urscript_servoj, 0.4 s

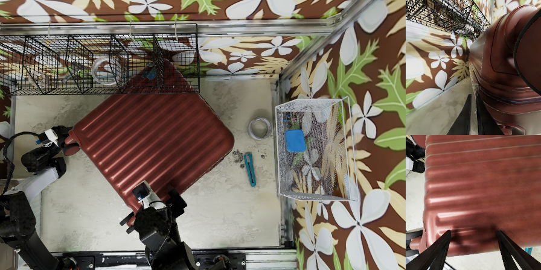R joints 32 84 89 -59 0 -1, 320 -104 259, 48 31 -82, 54 -84 0, 76. L joints 5 146 80 87 61 -19, 547 209 116, 52 -84 15, -85 -52 0, 7. Camera 449 -241 933, 7 0 -100, -2 -100 0
servoj([0.5522, 1.4729, 1.5610, -1.0285, 0.0071, -0.0143]) # right
rq_move(41) # right
servoj([0.0929, 2.5421, 1.3974, 1.5228, 1.0724, -0.3292]) # left
rq_move(236) # left

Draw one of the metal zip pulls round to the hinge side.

servoj([0.5445, 1.4735, 1.5617, -1.0801, 0.0115, -0.0052]) # right
rq_move(42) # right
servoj([0.0745, 2.5824, 1.4626, 1.5087, 1.0278, -0.3530]) # left
rq_move(255) # left
